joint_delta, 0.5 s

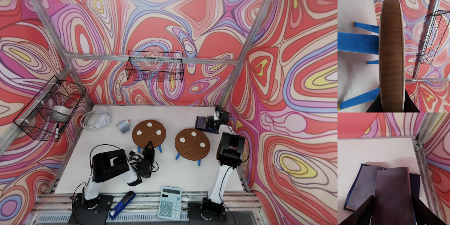R joints -12 127 90 -6 -11 -10, 575 -403 76, 74 3 -68, 4 -100 0, 68. L joints -63 119 35 86 -63 -88, 313 38 125, 100 3 0, 0 0 100, 20. Camera -117 -80 915, 67 2 -74, 7 -100 4

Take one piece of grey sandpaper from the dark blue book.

R521442472556465435490 L500500500500500500480
